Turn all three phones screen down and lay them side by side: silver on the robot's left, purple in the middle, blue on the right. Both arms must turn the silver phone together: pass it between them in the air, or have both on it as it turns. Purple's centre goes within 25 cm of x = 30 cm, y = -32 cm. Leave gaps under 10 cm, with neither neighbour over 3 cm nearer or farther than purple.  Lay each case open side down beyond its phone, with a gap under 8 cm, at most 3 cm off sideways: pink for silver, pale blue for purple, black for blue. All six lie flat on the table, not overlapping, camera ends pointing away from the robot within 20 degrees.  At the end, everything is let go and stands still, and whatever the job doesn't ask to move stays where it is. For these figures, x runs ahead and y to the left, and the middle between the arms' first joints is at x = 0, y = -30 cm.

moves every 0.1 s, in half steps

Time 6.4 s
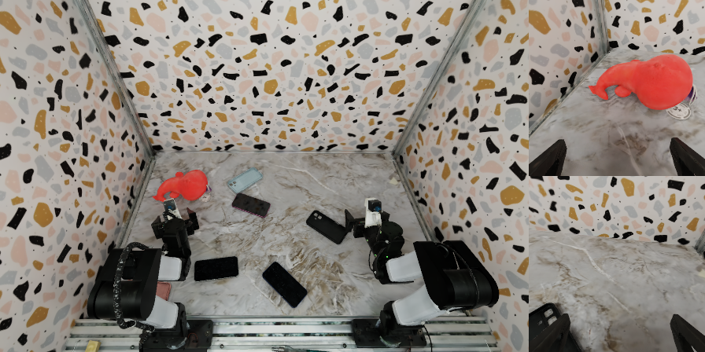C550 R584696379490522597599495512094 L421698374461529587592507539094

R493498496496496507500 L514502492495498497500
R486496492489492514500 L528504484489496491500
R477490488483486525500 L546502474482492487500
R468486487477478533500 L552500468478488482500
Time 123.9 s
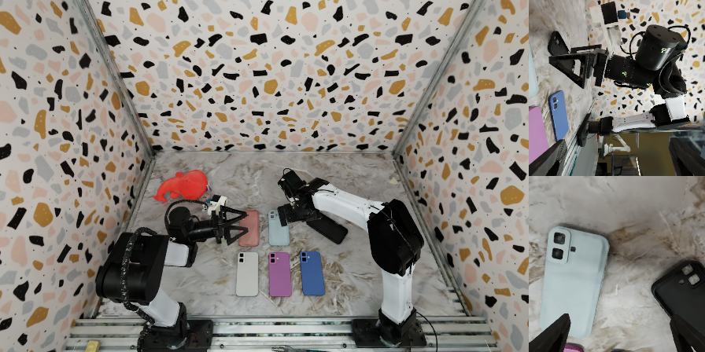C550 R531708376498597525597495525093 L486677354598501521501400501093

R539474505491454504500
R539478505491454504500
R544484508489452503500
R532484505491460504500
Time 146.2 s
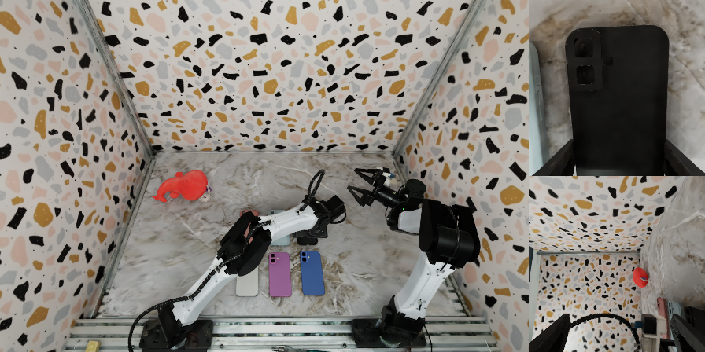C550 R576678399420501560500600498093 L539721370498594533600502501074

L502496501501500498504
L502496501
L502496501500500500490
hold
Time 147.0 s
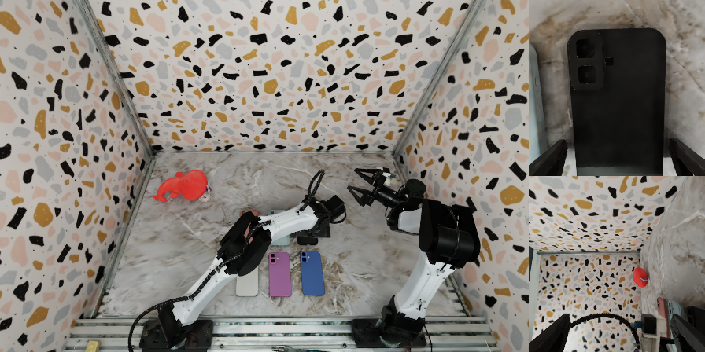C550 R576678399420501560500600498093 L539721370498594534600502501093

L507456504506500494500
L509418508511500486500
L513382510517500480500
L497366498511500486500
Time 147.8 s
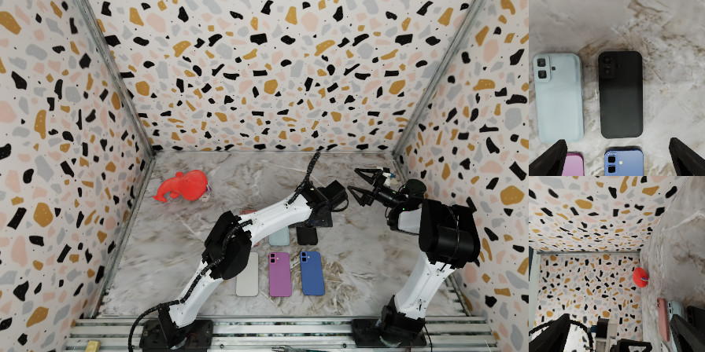C550 R576678399420501560500600498093 L536695367503593538600497501093

L441434455489500514500
L459454468491500511500
L475472480493500507500
L487486487
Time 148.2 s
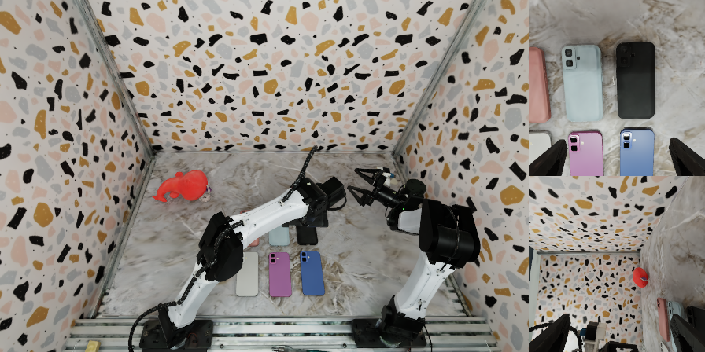C550 R576678399420501560500600498093 L530689363498594535600501501093

L492492490
L494494494
L496492495
L498492496
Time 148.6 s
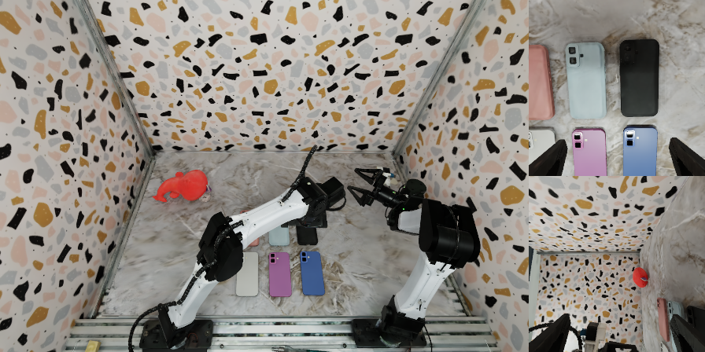C550 R576678399420501560500600498093 L529689362497594534600503501093

L499494497
L501496498
L501496498
L503496499
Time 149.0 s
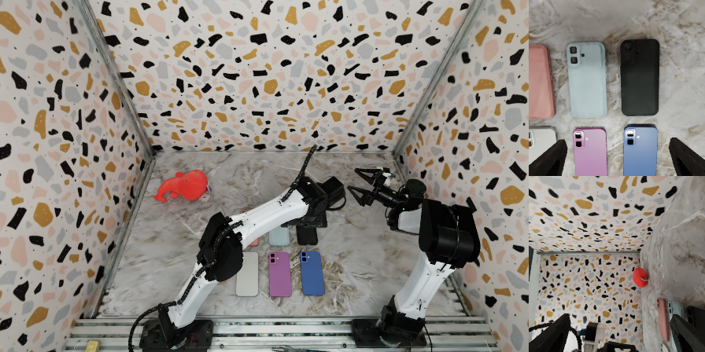C550 R576678399420501560500600498093 L529688362497594533600503501093

hold
hold
hold
hold
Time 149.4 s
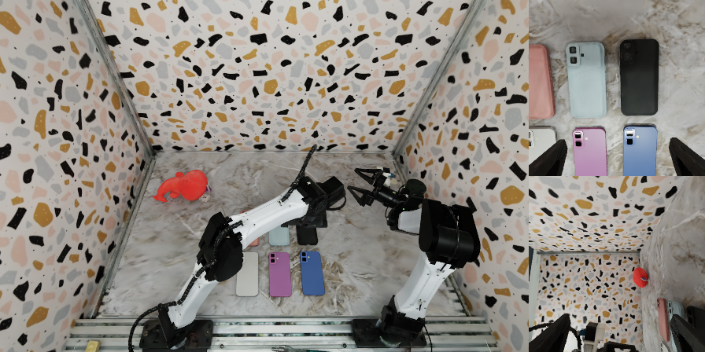C550 R576678399420501560500600498093 L529688362497594533600503501093

hold
hold
hold
hold
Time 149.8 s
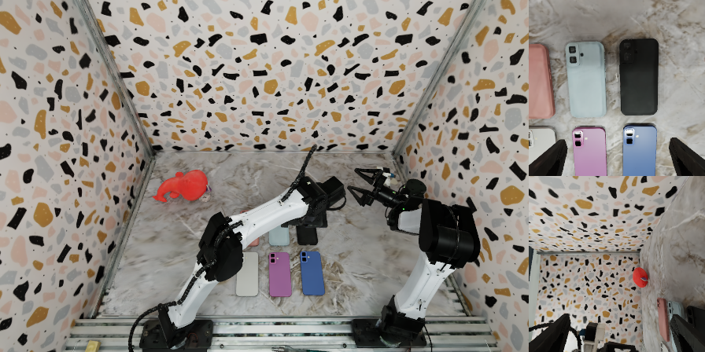C550 R576678399420501560500600498093 L529688362497594533600503501093

hold
hold
hold
hold
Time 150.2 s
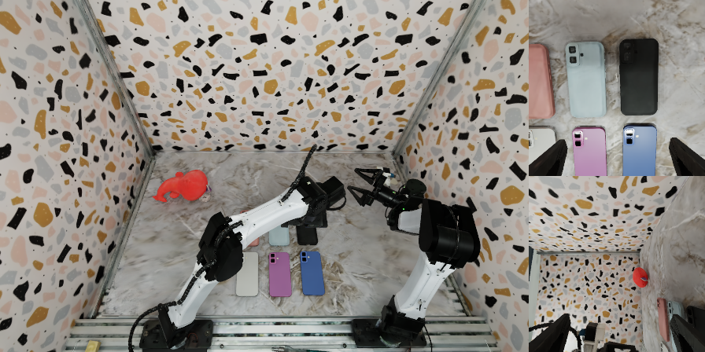C550 R576678399420501560500600498093 L529688362497594533600502501093

done
